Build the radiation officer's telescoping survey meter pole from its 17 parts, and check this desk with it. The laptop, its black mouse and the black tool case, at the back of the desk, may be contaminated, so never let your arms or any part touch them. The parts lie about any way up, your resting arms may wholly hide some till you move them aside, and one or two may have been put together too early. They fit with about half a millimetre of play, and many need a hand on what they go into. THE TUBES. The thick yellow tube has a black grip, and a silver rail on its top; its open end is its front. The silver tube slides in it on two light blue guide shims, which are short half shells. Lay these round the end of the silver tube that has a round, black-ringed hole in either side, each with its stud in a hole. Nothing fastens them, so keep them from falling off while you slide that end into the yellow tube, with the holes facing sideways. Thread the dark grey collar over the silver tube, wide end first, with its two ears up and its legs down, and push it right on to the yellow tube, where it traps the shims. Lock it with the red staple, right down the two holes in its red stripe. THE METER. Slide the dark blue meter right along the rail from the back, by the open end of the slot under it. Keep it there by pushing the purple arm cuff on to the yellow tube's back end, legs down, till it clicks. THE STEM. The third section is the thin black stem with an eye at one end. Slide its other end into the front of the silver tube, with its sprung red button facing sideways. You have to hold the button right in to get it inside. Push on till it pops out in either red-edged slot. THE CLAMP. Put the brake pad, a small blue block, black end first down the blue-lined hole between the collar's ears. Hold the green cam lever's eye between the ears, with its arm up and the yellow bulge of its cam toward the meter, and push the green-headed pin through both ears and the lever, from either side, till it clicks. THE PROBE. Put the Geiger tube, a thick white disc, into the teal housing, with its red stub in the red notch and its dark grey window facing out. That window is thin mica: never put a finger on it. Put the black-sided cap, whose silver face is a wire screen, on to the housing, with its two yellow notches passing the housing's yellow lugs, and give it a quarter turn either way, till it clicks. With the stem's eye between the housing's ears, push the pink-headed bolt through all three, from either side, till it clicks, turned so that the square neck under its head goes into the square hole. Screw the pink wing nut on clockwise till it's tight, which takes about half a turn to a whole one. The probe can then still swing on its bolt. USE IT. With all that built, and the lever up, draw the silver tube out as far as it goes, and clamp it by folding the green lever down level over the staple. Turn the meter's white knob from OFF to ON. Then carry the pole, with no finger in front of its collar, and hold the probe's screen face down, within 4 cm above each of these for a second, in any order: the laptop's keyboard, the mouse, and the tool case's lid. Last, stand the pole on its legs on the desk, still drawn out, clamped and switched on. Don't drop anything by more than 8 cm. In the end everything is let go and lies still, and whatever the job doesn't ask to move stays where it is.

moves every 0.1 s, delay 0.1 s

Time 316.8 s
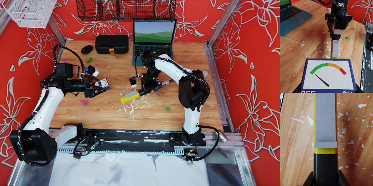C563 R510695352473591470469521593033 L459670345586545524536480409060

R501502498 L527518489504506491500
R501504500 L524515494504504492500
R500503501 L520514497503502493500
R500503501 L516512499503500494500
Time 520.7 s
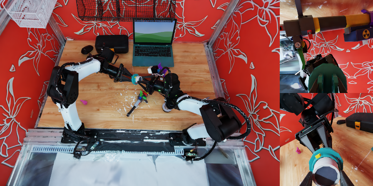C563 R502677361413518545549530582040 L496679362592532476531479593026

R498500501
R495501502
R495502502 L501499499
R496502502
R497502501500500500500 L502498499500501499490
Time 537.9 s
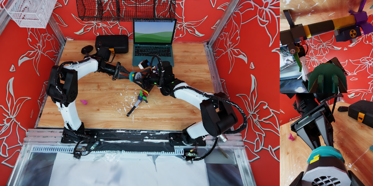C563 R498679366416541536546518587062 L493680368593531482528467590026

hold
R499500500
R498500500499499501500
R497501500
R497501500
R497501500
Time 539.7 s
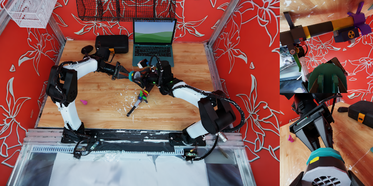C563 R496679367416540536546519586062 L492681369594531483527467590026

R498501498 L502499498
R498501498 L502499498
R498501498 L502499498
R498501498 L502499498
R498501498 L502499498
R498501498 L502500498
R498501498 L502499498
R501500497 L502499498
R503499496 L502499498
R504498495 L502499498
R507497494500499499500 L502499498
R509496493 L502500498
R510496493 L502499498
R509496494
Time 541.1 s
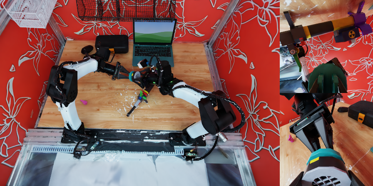C563 R496679367416541536546519587062 L493681368593531483528467590026

R509497496 L497500501
R509496497 L496500503
R509496498 L495500504
R509496498 L496500503
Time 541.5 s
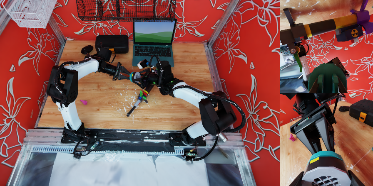C563 R496679366416541535545520587062 L494680367593530481529467590026

R508497498 L497501503
R506499498 L497503504
R504501499 L497503504
R502502499 L497503503
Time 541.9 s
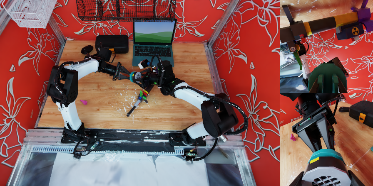C563 R498677365416541535545519587062 L494680367594529480529467590026

R502503500 L497503503
R501503501 L498503502
R501501502 L499502501
hold
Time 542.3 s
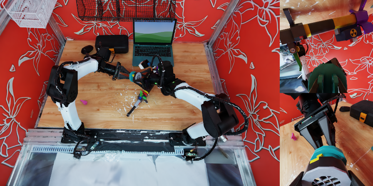C563 R498678365415541534545519587062 L493680367594530482528467590026

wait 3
R501501502
R502501503500502499500
R500502503
R498502503
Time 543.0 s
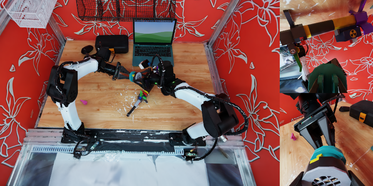C563 R498678365416541535545519587062 L493680368593531482528467590026

R498502503
R498502502
R498502501
R497502501
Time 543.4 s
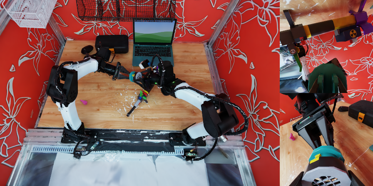C563 R499678366416541536546519587062 L493680368593531482528467590026

R497502501
R498502501
R499502502
hold
hold
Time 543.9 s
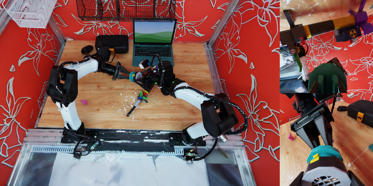C563 R499679366417542536547519586062 L493680368593531482528467590026

R499498500
R499497500
R499497500
R499497500
R499497499501499501500
R500497498501498502500
R498498498501498502500
R497499499
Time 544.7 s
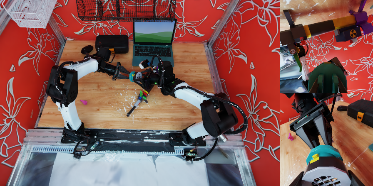C563 R498679366417541536547518586062 L493680368593531482528467590026

R497501498
R498502498
R498502497
R498502497
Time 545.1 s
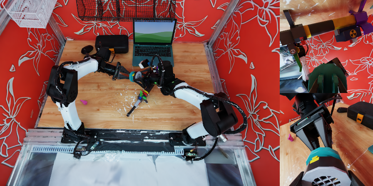C563 R498678367416540537547518587062 L493680368593531482528467590026

R498502497
R498502497
R499502497
R499501497
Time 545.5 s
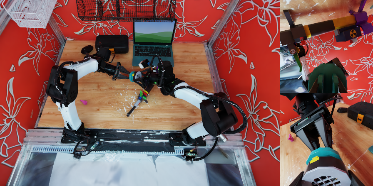C563 R498678367416540536546518587062 L493680368593531482528467590026

R500501498
R500502498
hold
R500502499
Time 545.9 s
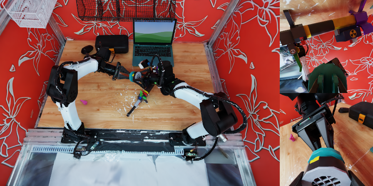C563 R498678366415540535545519587062 L493680368593531482528467590026

R501502499
R501502499
R501502499
R501502500
R501502500
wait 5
R500500500
R499501500
R498501501
R498501501
R497501501
R496500501
R497499501
R497500500
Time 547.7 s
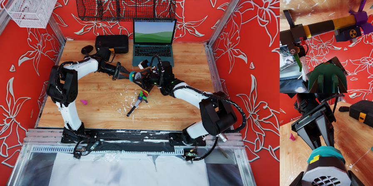C563 R497679366415540535545519587062 L493680368593531482528467590026

R498500501
R498500502
R498499502
R498498503
R497497502
R497497501
R497497500
R496498499
R497499499
R498500499
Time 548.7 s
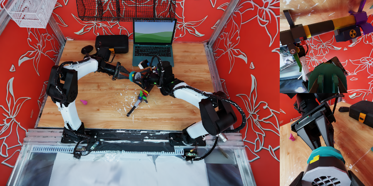C563 R497679366415540535545519587062 L493680368593531482528467590026

R498499500
R498499501
R497499501
R496499501
R495500502
R494500502
R494500502
R493500502
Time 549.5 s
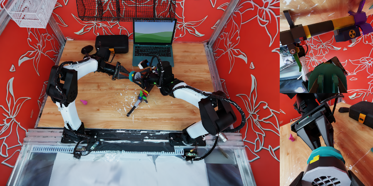C563 R497679367415540535545518587062 L493680368594531483528467590026

R494500501
R494500501
R495500501
R495500501 L501500499
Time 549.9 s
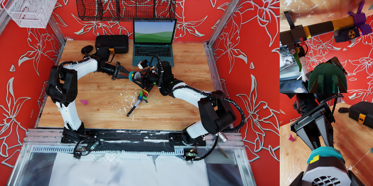C563 R497679367415539536545518587062 L492681368593531483527467590026

R495500500
R495500500 L501499499
R495499500 L501499498
R496499500 L502499498
R497499499 L503499497
R498499499 L503499497
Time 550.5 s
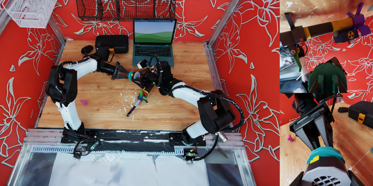C563 R496680367416540536546518587062 L492681369593532484527467591026

R498499499 L503499497
R498499499 L503499497
R498499499 L503499497
R498499499 L503499497
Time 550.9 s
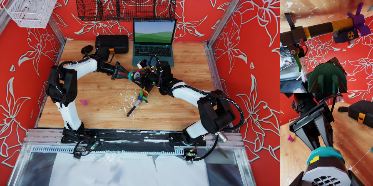C563 R496680367416541536546519587062 L492681369593532484527468591026

R498499499 L503499497
R498499499 L503499497
R498499499 L503499497
R498498499 L503499497
R501498498 L502499498
R503497498501498501500 L502499499
R506496497501497501500 L501500499500500500490
R508495496501496501500 L500500500
R508495496501496502500
R507495497501497501500
R506495497
R506495498
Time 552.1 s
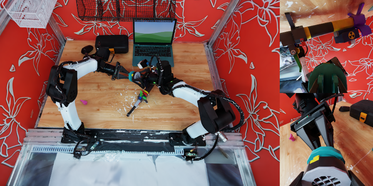C563 R496680367415540534545520587062 L492681368593532483527468591026

R506495498
R506495498
R505495498
R504496498 L498500502
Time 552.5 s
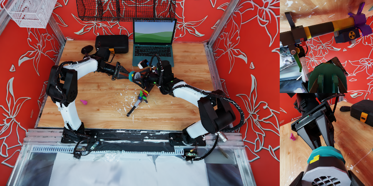C563 R497680367415540533543520588062 L492681368593531483528468591026

R502496499 L498501503
R502498500 L498502503
R502498501 L498502503
R502499501 L498502503
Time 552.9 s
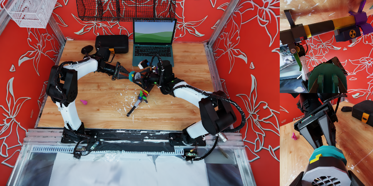C563 R497679366414540532542520589062 L493680368594531482528467590026

R502499502 L498502502
R501501502 L499502502
R501502502 L499502501
R501502502 L499502501
R501502502 L499502501
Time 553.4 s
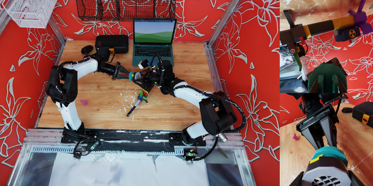C563 R497678365414539532541519589062 L493680368594530483528467590026

R501502502 L499502501
R501502502 L499502501
R501501502
R501501502
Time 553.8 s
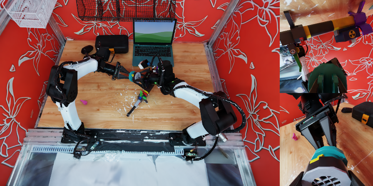C563 R497678366414539532542519589062 L493681368593531483528467590026

hold
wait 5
R500501500500501500500
R499501501
R497502501
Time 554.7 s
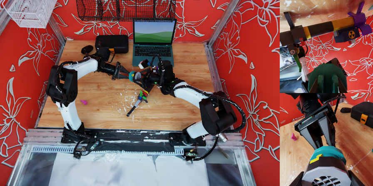C563 R497678366414539533543518588062 L493681368593532483528467590026

R497501501
R497501500
R498502500
R498502499
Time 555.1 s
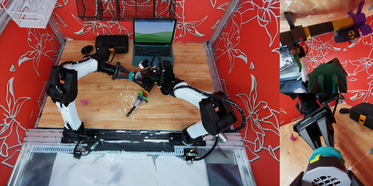C563 R498678367415539534544518588062 L493681368593532483528467590026

R497502499
R497502499
R498502499
R499502500
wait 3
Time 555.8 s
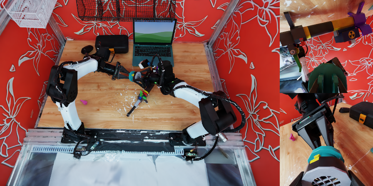C563 R498679367415539534544518588062 L493681368593532483528467590026

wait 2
R498500500
R498500500
R497500500
R498499501
R498498501
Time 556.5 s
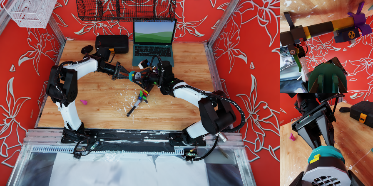C563 R497679367415540534544519588062 L492681368593532483527467590026

R498498502
R497497502
R497497502
R497498501
R497499499
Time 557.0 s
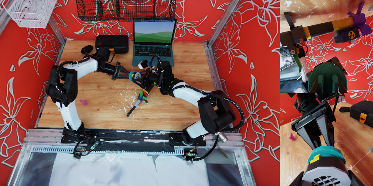C563 R497680367415540534544519588062 L492681368593532483527467590026

R498499501
R499499502
R499497503
R499496503
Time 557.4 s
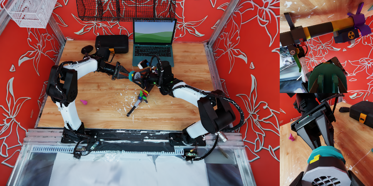C563 R497680367415540535544518588062 L492681369593532484527467590026

R498495502
R497493501 L501499499
R497494499 L501499499
R498496498
R499498498
R499499498
